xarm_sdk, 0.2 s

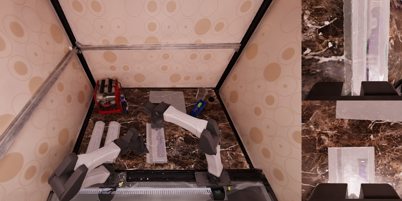R 262 22 113, 30 3 -95, 0 -100 -3, 0. L 143 80 38, 26 -60 -76, 2 -78 63, 3. Camera -125 62 876, 64 -1 -77, -1 -100 0
right.set_servo_cartesian([261.7, 21.7, 112.5, -178.0, -17.2, -0.5])
right.set_gripper_position(0)
left.set_servo_cartesian([143.0, 79.7, 37.9, 140.3, -10.9, 10.1])
left.set_gripper_position(30)

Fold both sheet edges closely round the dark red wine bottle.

right.set_servo_cartesian([252.2, 33.3, 64.2, -181.1, -14.2, 0.3])
left.set_gripper_position(0)
